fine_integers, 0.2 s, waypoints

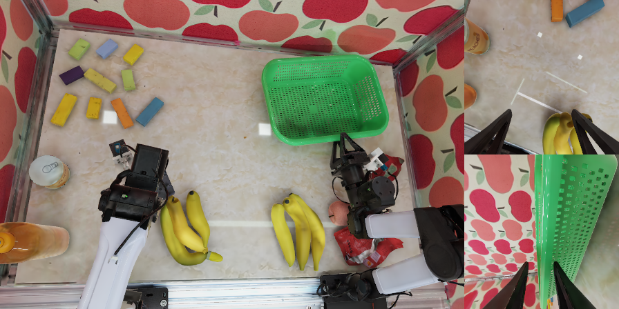R 395 -268 102, 99 11 -13, -12 -2 -99, 36. L 264 270 117, 28 12 -95, 41 -91 1, 89. Camera 149 194 849, 26 -19 -95, -5 -98 19
39526,-26832,10235,-13644,12074,-10743,3566,26440,27029,11691,-29835,-6352,-4618,8882

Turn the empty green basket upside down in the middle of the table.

39901,-26477,9865,-13597,12131,-10620,3576,29839,33469,12922,-26668,-10244,-6431,8920
